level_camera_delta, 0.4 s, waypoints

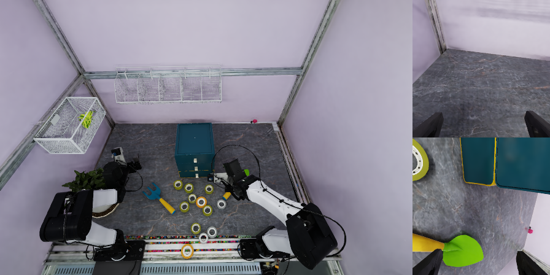R 106 801 423, -10 77 62, 2 -63 78, 86. L -410 770 508, -11 27 96, 99 -7 14, 92. Camera 899, -1 77 64, 100 1 0

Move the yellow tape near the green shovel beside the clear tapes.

R461509475479452467499
